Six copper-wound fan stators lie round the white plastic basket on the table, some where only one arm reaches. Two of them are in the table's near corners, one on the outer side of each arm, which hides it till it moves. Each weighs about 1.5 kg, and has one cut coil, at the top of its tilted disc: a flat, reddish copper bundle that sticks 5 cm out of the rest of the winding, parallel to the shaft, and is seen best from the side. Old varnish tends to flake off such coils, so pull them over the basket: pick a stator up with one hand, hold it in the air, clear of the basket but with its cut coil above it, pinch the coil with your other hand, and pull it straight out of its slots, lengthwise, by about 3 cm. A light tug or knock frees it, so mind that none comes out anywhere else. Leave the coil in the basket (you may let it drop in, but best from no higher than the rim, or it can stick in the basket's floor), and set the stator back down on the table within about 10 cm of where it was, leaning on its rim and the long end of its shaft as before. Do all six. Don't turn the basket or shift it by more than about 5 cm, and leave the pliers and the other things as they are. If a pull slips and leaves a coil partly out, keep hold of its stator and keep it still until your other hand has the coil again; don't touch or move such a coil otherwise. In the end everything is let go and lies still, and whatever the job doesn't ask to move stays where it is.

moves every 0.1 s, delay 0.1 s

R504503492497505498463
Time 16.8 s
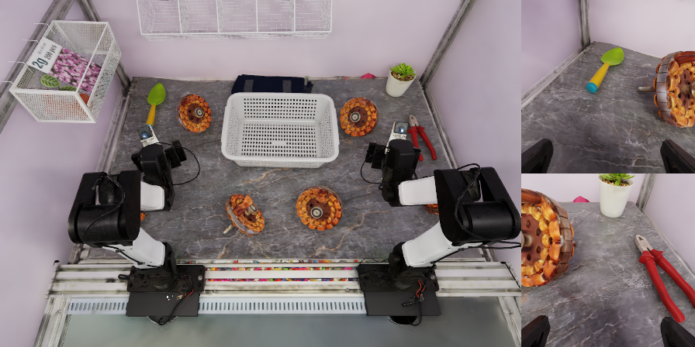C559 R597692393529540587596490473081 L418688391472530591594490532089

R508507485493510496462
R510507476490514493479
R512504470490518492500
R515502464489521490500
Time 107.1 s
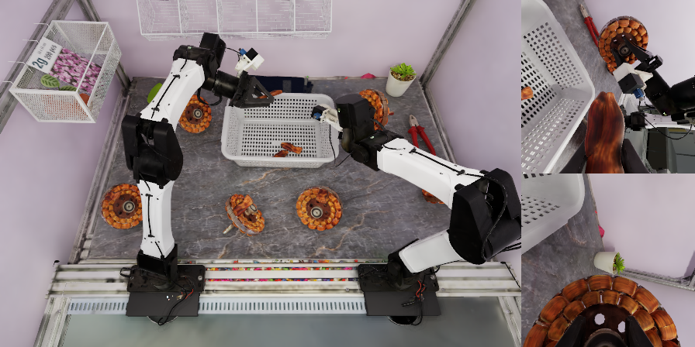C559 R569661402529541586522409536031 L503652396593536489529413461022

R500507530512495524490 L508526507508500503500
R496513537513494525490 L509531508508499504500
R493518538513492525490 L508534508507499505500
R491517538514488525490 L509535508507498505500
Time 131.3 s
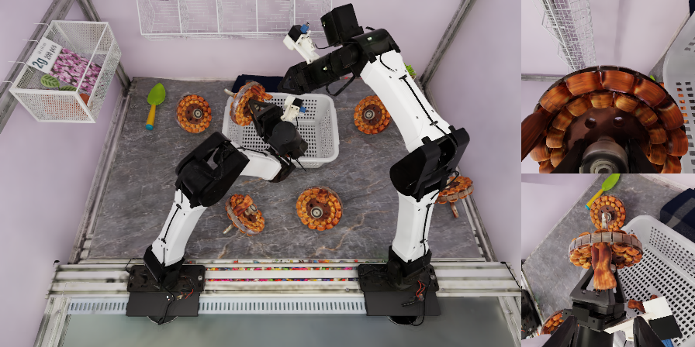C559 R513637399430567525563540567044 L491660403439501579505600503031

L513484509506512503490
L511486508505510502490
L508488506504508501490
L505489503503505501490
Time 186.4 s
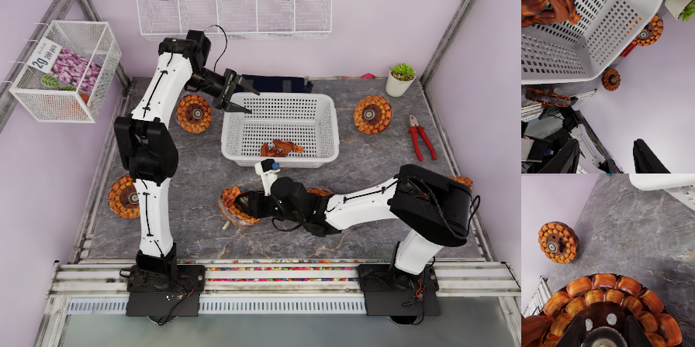C559 R482685346419541541557570542031 L492649397586551496540438567044

R482442507508502517490
R490457506509504510490
R496471505510507502490
R500478505512509497490
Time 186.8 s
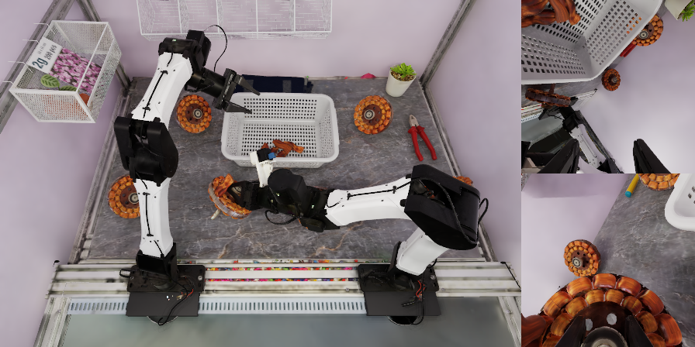C559 R478675347418536545555570545031 L492649397586551496540438567044

R502477507514511494490
R503472510516512493490
R505467515518514493490
R507463518519515494490
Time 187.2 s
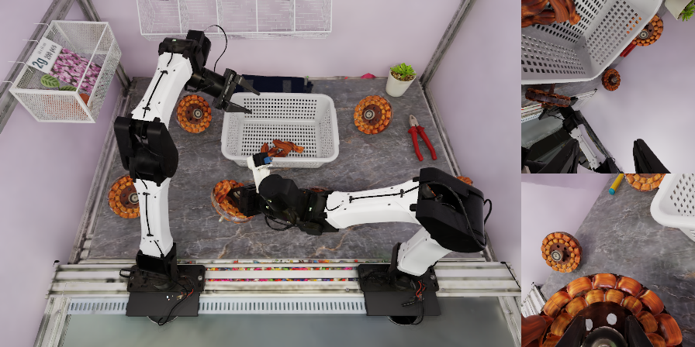C559 R481676345428546553570554547031 L492649397586551496540438567044

R511463521520516493490
R515465522520517492490
R520468524521517490490
R523470525521518488490
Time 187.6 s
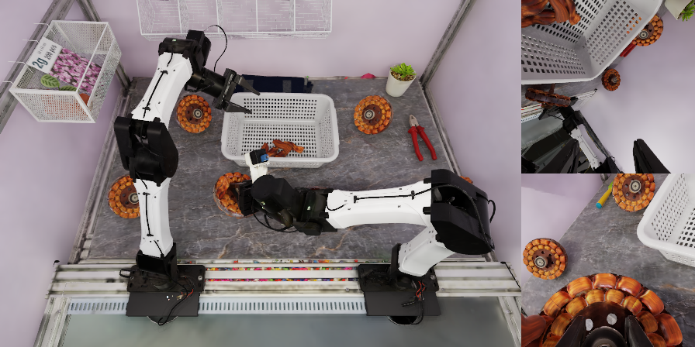C559 R484669347439546564579537548031 L492649397586551496540438567044

R528468526521518487490
R531465528522519486490
R536461529522519485490
R540457530523519484490
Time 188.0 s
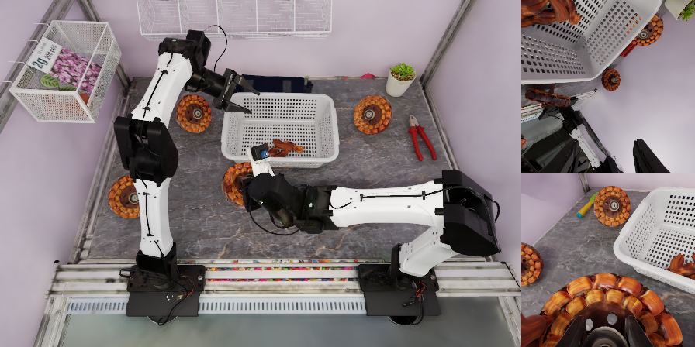C559 R490664351452546575587518546031 L492649397586551496540438567044

R546456530524520484490
R552458531524521482490
R556463532523522481490
R558467533521524480490
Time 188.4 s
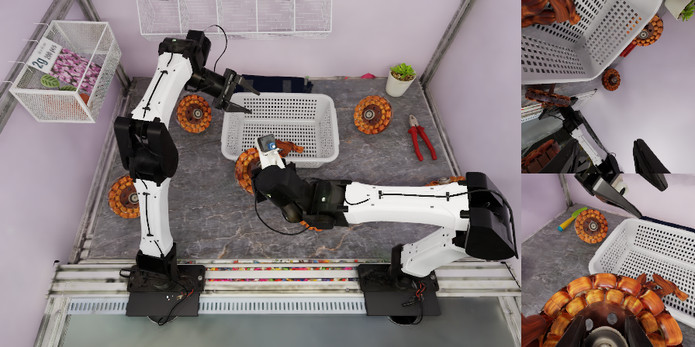C559 R499652355462538584591500541031 L492649397586551496540438567044

R551475530518523483490
R550480532518524482490
R550484534518524481490
R542489529515521483490
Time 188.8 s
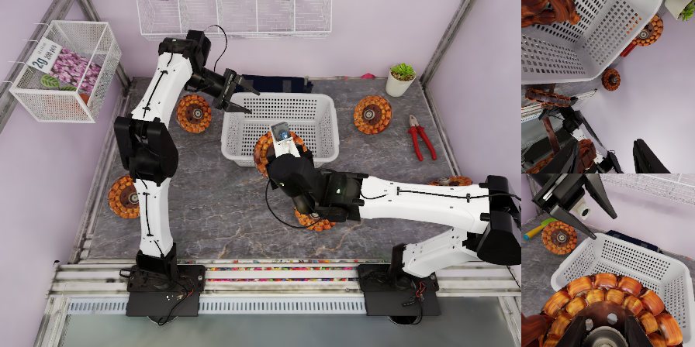C559 R511645362477532592594483529031 L492649397586551496540438567044

R541494536516525484490
R538500541517527483490
R531508548517529483490
R525519553516531482490
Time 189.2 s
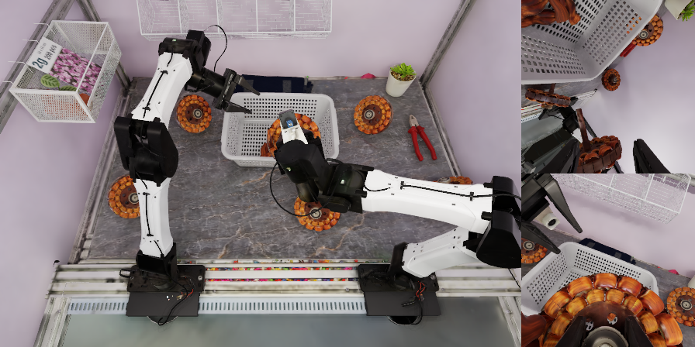C559 R518641373494521598596473512031 L492649397586551496540438567044

R519528544512527482490
R512530540510524483490
R511525537510522486490
R510521534510522489490
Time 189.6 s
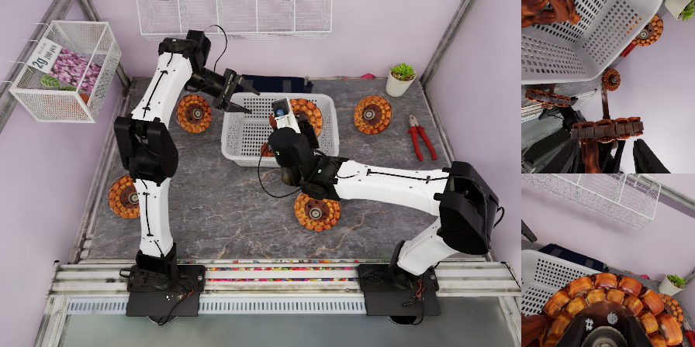C559 R518648386510513599592461496031 L492649397586551496540438567044

R510518531508520491490
R512513527507519492490
R512509522507518494490
R511509517506516495490
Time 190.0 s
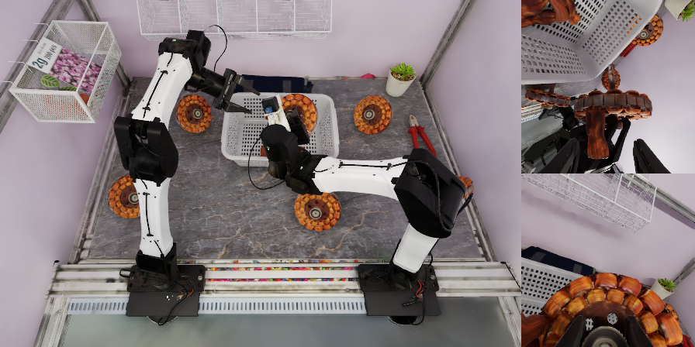C559 R517650393519507598590458486031 L492649397586551496540438567044

R511513514504514494490
R510517512501512493490
R509521512500511492490
R508523512499510492490
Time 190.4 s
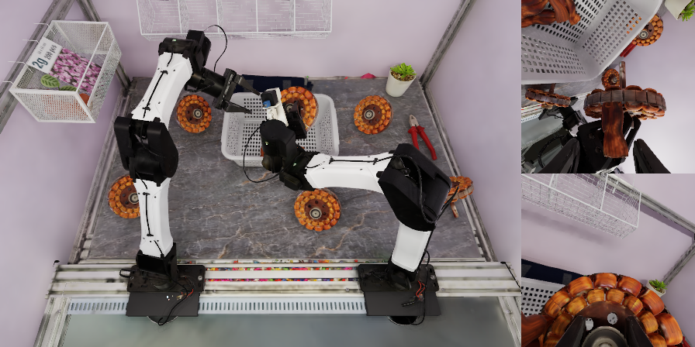C559 R518648396527502596589460476031 L492649397586551496540438567044

R507525512499509492490
R506526511498508491490
R505526509497506492490
R504525507496504492490
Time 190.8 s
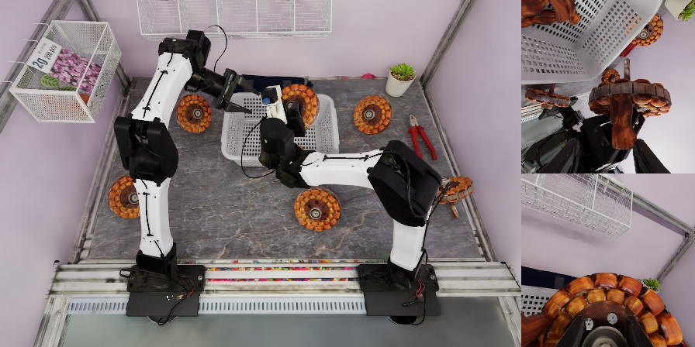C559 R519649398532499595587461470031 L492649397586551496540438567044

R503524506496503492490
R502524506496503492490
R501525506496502492490
R501525506496502491490
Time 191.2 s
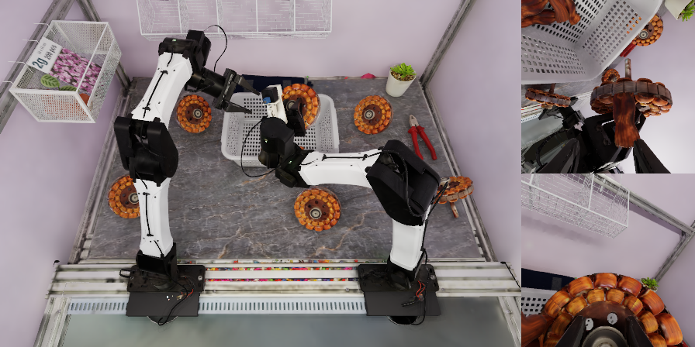C559 R520648398534499594587462468031 L492649397586551496540438567044

R501525505495501491490
R501520503496501493490
R501511500497500496490
R501505498498500498490
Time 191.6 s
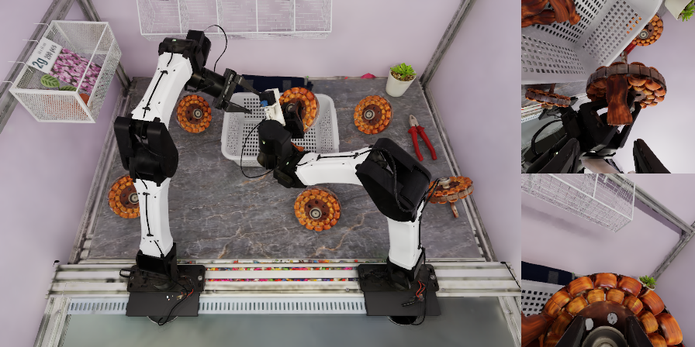C559 R520654400535499594584456469031 L492649397586551496540438567044

R501504498
R501504498
R501504498
R501503498
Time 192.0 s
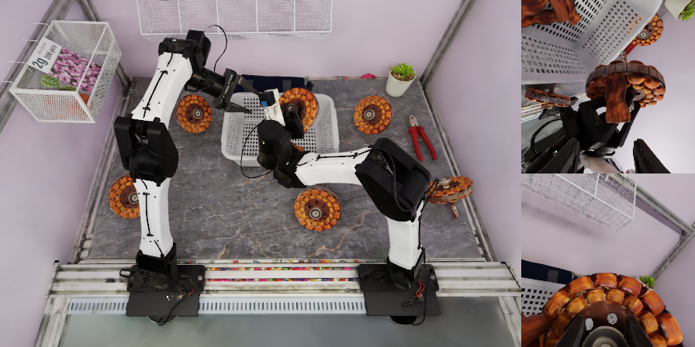C559 R520654400535500594583455469031 L492649397586551496540438567044

R502502499
R502501499
hold
R501498499
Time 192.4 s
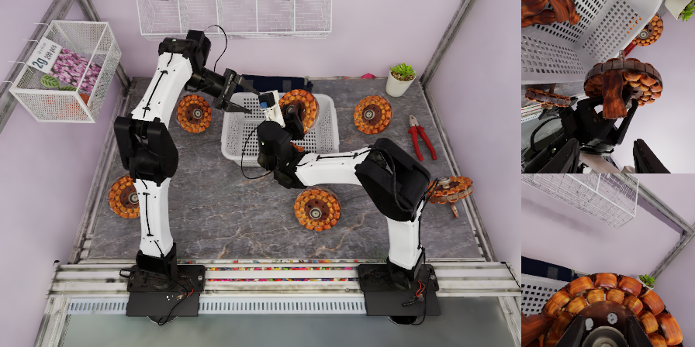C559 R520655400535501594583453469031 L492649397586551496540438567044

R501497499
R501497499
R501497500
R501496500
R500496500
R500496499
R500496500 L507503501500499499500
R501496500 L513506502501499498500
R501496500 L520509502502499496500
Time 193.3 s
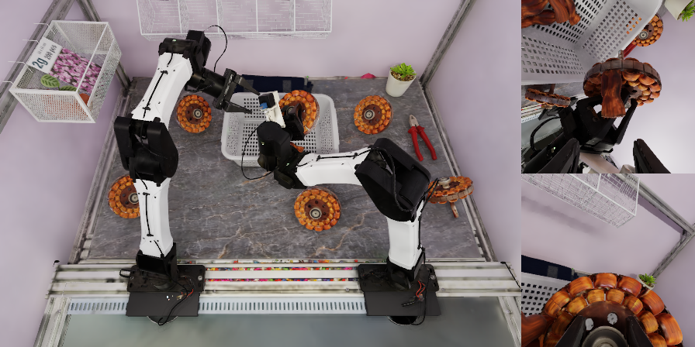C559 R520656400535501594583453469031 L492651397586551496540438568044

R500497500 L526508503503500495500
R500497500 L529505504504500494500
R500497500 L528503506505500493500
R500497500 L524502505504500494500
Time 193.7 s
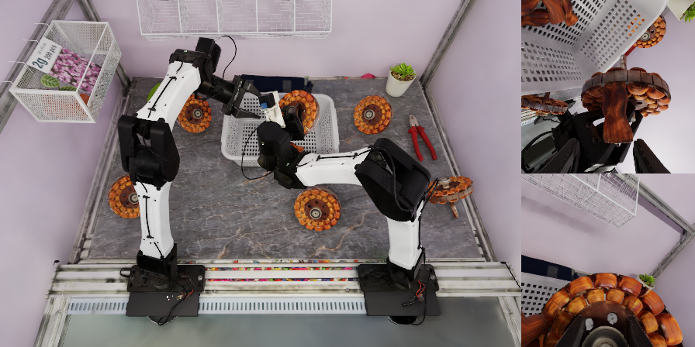C559 R520656400535501594583453469031 L500656397588548497537436567044

R500497499 L522500504504500496500
R499496500 L521502502503500497500
R498497499 L519503500
R498497499 L512502501
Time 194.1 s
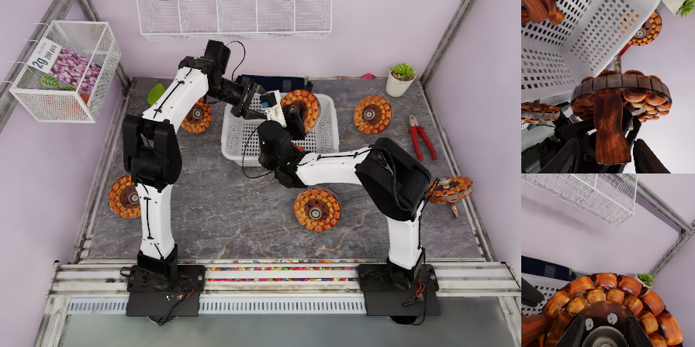C559 R521656400536501593582453468031 L505657397589546497536435566044

R498497499 L509499502
R498498499 L506497501
R498498499 L505498500
L504498499
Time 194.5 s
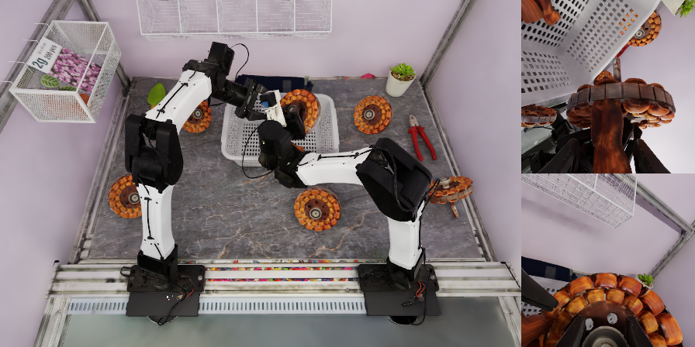C559 R521655400536501593583454469031 L507658398589545498535434566044

L503498499
L503498498
L503498498501500500493
L503498499501500500493
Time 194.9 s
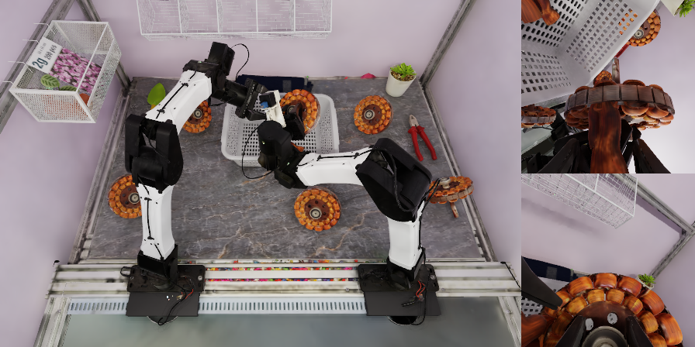C559 R520655400535501594583454469031 L507657398589545498535434566041

L502499500
hold
hold
hold
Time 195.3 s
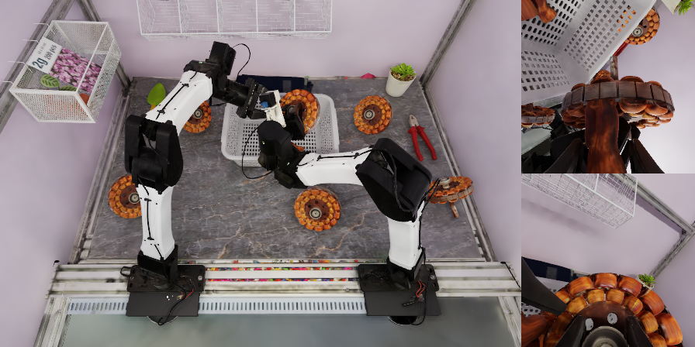C559 R520655400535501594583454469031 L508657398589545498535433566037

L499501500500500501481
L499501500500500501481
L499500500500500500490
L500500502501500500494
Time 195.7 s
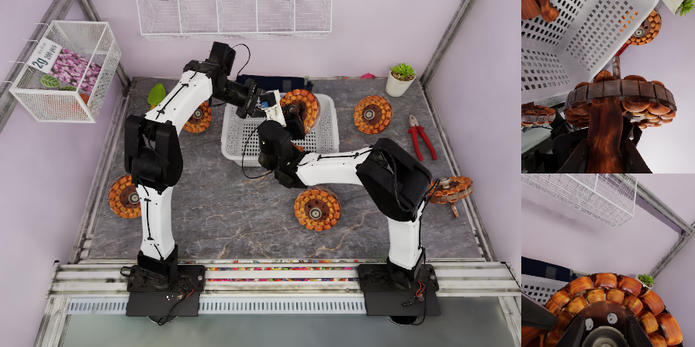C559 R521655400536500593583453469031 L507657397589545498535434566025

L500501502501500500495
L500501502501500500495
L499499501501500500505
L498498500
L495495498
L492491496
L490487493
L488484490
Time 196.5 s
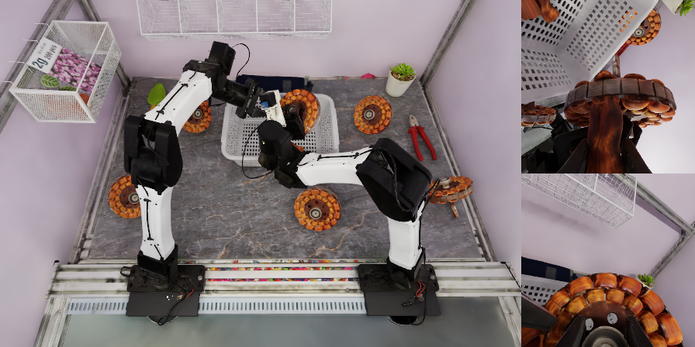C559 R521655400536500593583454469031 L506655396589546498536433565025

L487484490
L487485490
L491489492
L494492494
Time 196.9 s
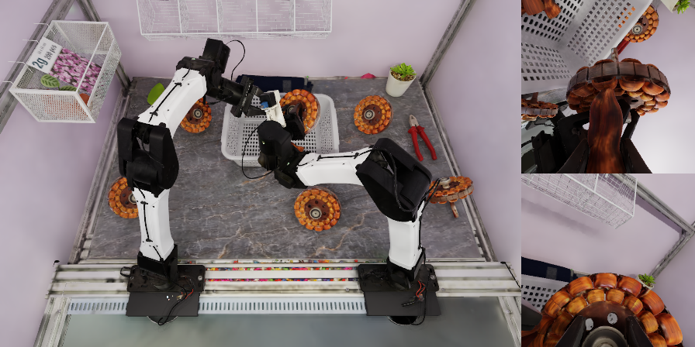C559 R520655400535500594583454469031 L504653395589546499536433565025

L497494495
L497494496
L497494497
L497494497
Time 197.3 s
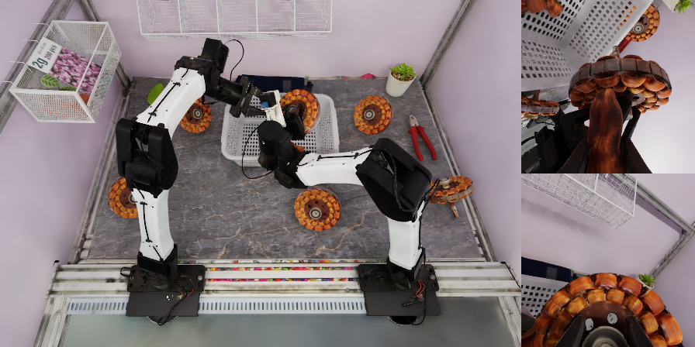C559 R520655400535500594583454469031 L503653394588547498536434565025

L498494498
L499493498
L500493498
L501495499
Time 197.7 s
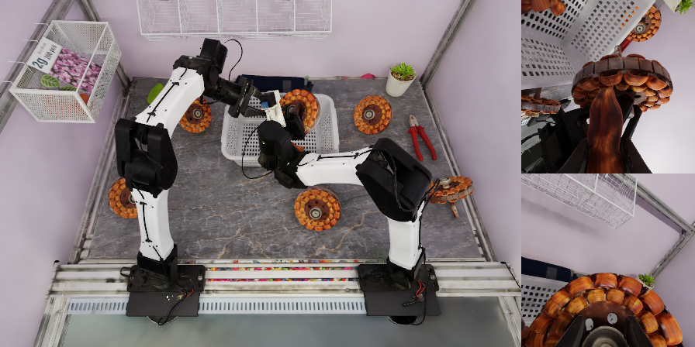C559 R520655400535500594583454469031 L503652394589546498536434566025

L501497500
hold
hold
hold
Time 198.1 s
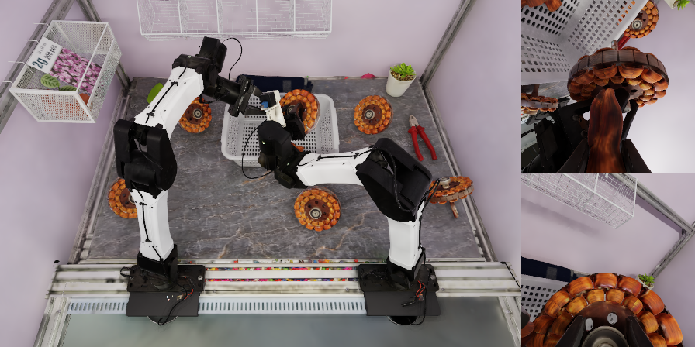C559 R520655400535500594583454469031 L503651394589545498536433565025

hold
L500502501
L500502501
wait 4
L490499502
L480496503
R501499499501498501490 L474495504
R503497498502497503490 L473498502
R505495495504494507490 L484506499496502501500
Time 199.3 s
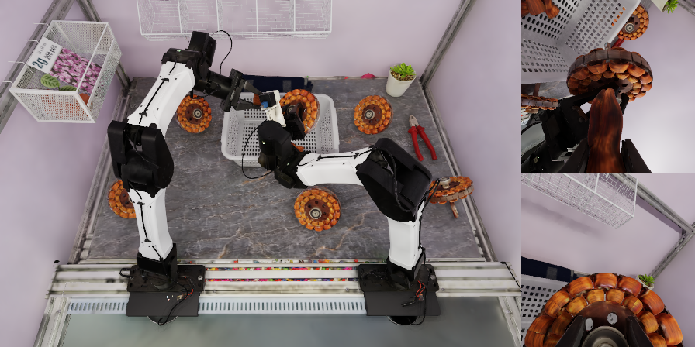C559 R520654400534500594584455470031 L495645396589545502534430563025

R508494492506493509490 L494513496494503501500
R512497488507490512490 L501516496494503501500
R513498486508489514490 L502514497495502501500
R513499484509486516490 L503512498496501500500
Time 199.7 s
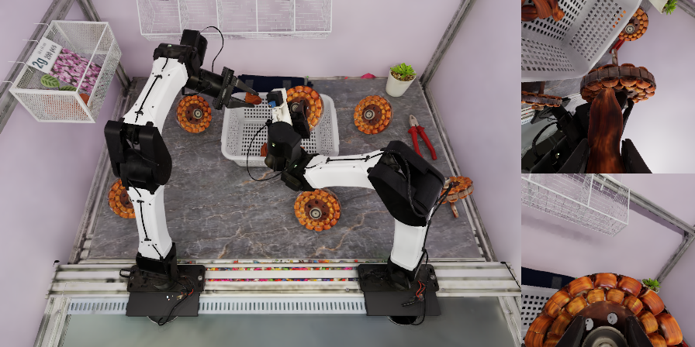C559 R524650396528497596589464473031 L493646396589545501535431564025

R511496483511484519490 L503511499496501500500
R510496481512482522490 L509516503495502501500
R508496481513481524490 L515521507495503503500
R507498480512480525490 L523527512497504503500
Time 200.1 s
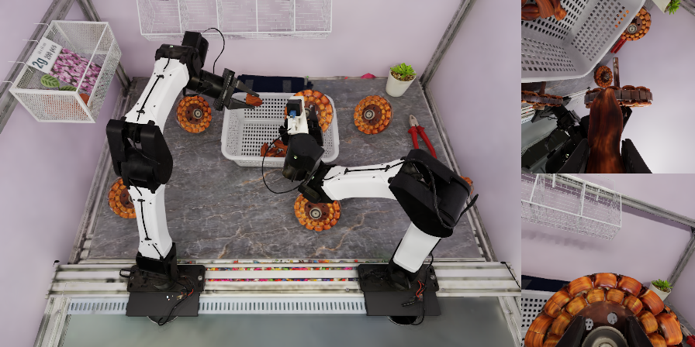C559 R529648390518493598596481481031 L494649397589545498536434566025

R505500479512479526490 L528528513501505504500
R500501485510483520490 L519519510502503503500
R497501486509484520490 L518523510504502503500
R494500485509483520490 L517528510505501503500
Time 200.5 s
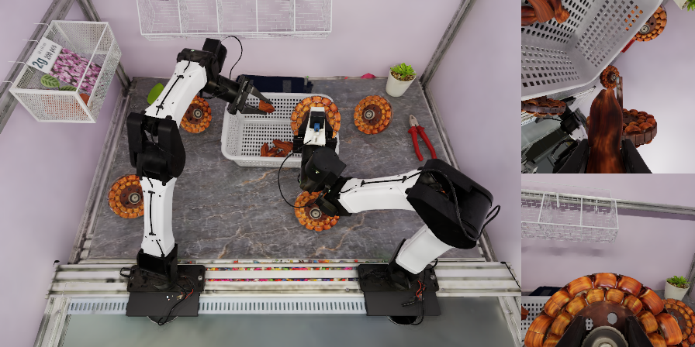C559 R533648385510488599599499490031 L503657399588546491540434563025

R494500483508482520490 L517532510506501503500
R495500481508483521490 L519542507504501503500
R492500479507483522490 L518548506503501503500
R489500478507482522490 L516546506503500503500
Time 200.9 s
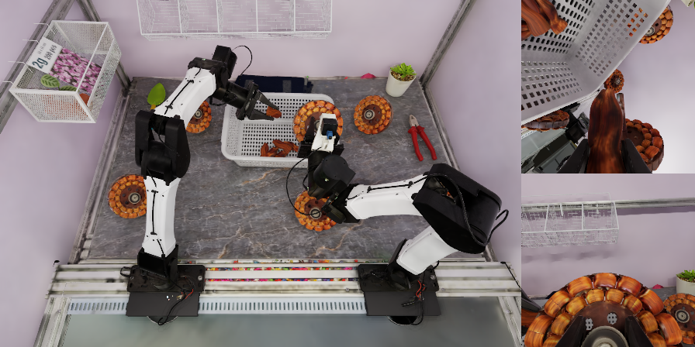C559 R535649381506487599599511496031 L508666399588546490543432560025

R485501476506480523490 L515547506504499503500
R483501474506480524490 L514547504504499503500
R484501477505481522490 L511540504504499503500
R479502473504480524490 L510539504503499503500
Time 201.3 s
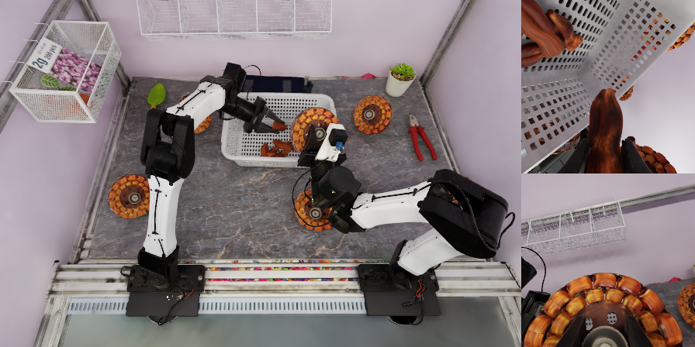C559 R533650375498485599597525506031 L512680398587547488544432559025

R475502470503479526490 L508540504503499503500
R468504465501478528490 L505538501501498503500
R465506463499478529490 L503536498499498503500
R474504472499483526490 L502526499499498503500
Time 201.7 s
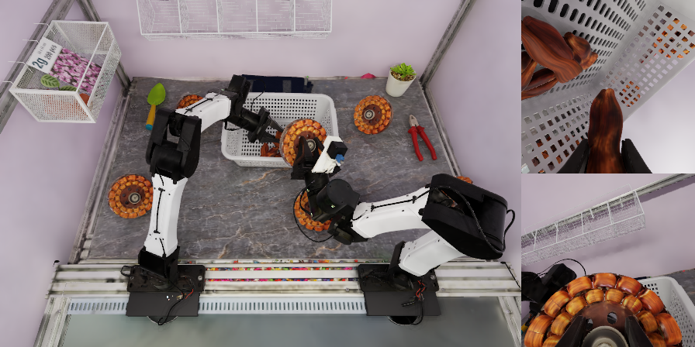C559 R524651366484486598590539520031 L514690397587547487545432558025

R476511476496486524490 L502515502500498503536
R475519478494487521490 L501509503501498503536
R474524478493488519490 L501508502500498503521
R466530477491486517490 L500508501500498503500
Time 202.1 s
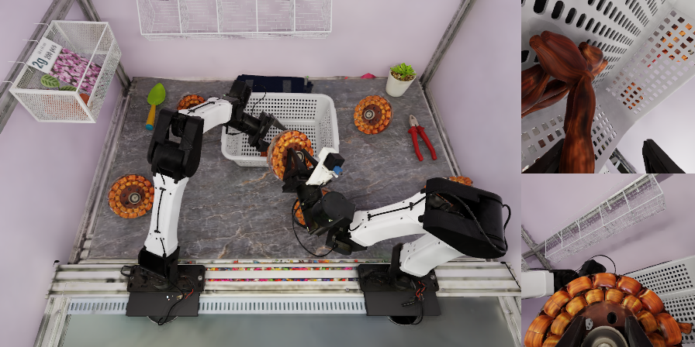C559 R518653359477488597581552526031 L514692397587547488545432558059

R461532477490484516490 L500508501500498503500
R464529481490485515490 L500508500499499503500
R461529483489483513490 L499498498498499503492
R458531483488481512490 L498488497497499503492
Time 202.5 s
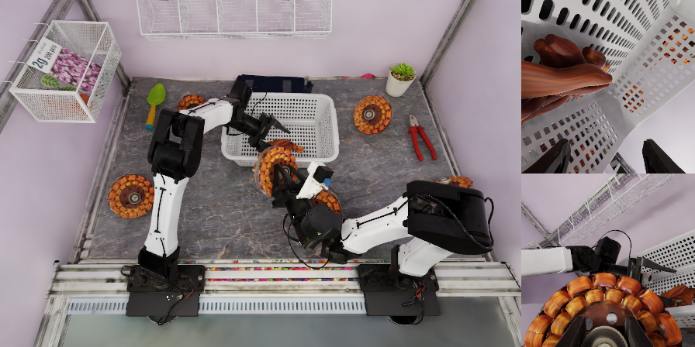C559 R509660353467493594573561530031 L514693397586549489546433558056

R464527487490483510490 L498487497497500502495
R461528486490480509490 L499472498
R459528486489477509490 L499459499499500500500
R458527487488475510490 L500448500
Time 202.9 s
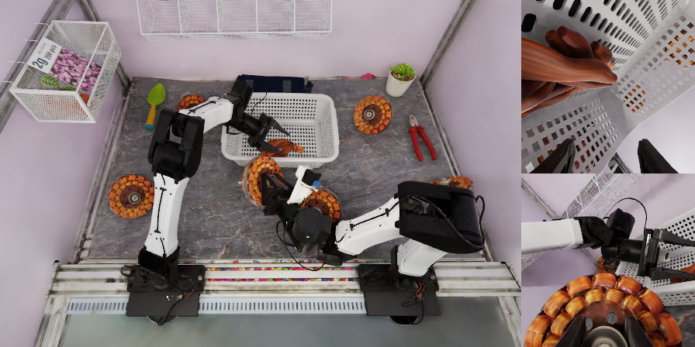C559 R500666350454500589567565535031 L514691396585551487547437562052

R457525487488473511490 L499440499
R467518490490479511490 L499447498
R470515492490479511490 L498450496503500499500
R471512494491479513490 L498452496503500499500
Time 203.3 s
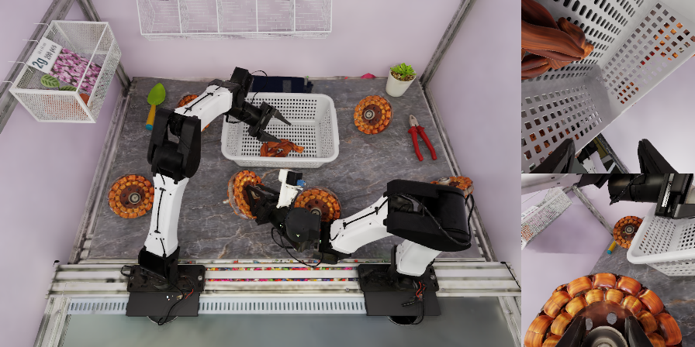C559 R490674346434510575560567544031 L514680397585551487547437562052

R472510495491477514490 L499455497503500498500
R473509494491476514490 L500455498504500498500
R477503492492477515490 L499461497504500498500
R480496491493478517490 L499464497504500498500
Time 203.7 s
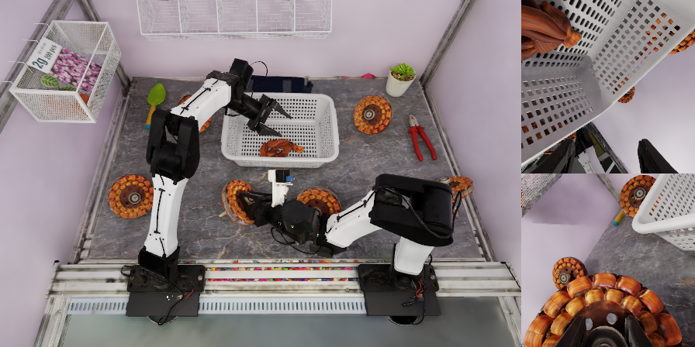C559 R485684346422520559553570548031 L514674398585551487547437562052

R484490491494482518490 L499468497504500498500
R486486492496485518490 L499471497505500498500
R489483494498490519490 L499473497505500498500
R490483497499494520490 L499473497505501498500
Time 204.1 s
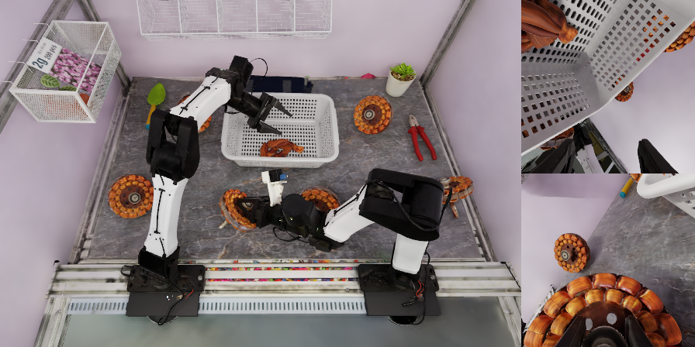C559 R483690344415525546548572550031 L514673398585551487547437562052

R493490499499497517490 L499474497505501498500
R496496500499499515490 L499474497505501498500
R500505500497500510540 L499477498505501498500
R505519498496500503540 L499483499504501498500
